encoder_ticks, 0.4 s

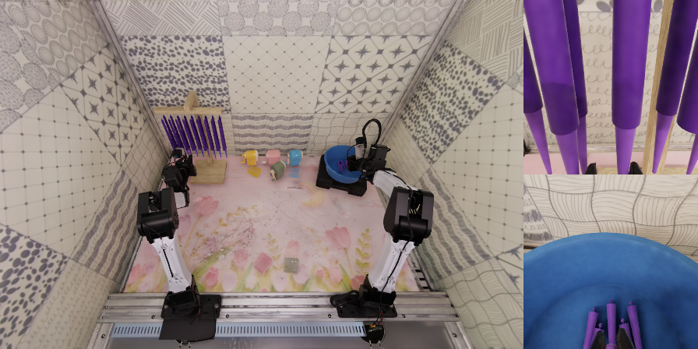R joints -11 117 86 -1 -17 -10, 579 -364 148, 84 14 -52, 16 -99 -1, 10. L joints 13 122 65 57 15 1, 572 400 166, 100 -3 0, -3 -100 0, 21. Camera -119 61 881, 63 0 -77, 0 -100 0
1923,3379,3027,2032,1849,1931,10,2198,3436,2787,2694,2223,2059,21

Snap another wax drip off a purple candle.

1934,3365,3034,2014,1855,1933,28,2192,3442,2786,2690,2216,2061,0
